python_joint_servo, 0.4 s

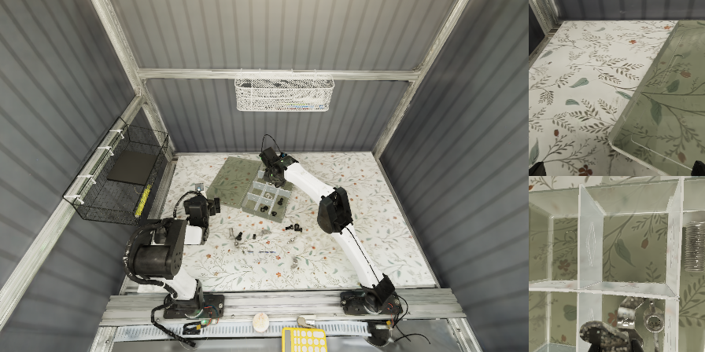R joints 36 150 141 -56 15 53, 514 11 70, 49 4 -87, -31 -93 -21, 18. L joints -2 93 25 43 -13 0, 399 327 81, 89 19 -42, 16 -98 -9, 94. Camera -129 71 877, 63 -1 -77, -2 -100 0
right.servo_j([0.620, 2.610, 2.468, -0.974, 0.259, 0.934])
right.gripper.move(0.018)
left.servo_j([-0.039, 1.622, 0.436, 0.755, -0.224, -0.005])
left.gripper.move(0.094)

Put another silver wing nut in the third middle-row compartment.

right.servo_j([0.624, 2.623, 2.439, -0.933, 0.260, 0.936])
right.gripper.move(0.000)
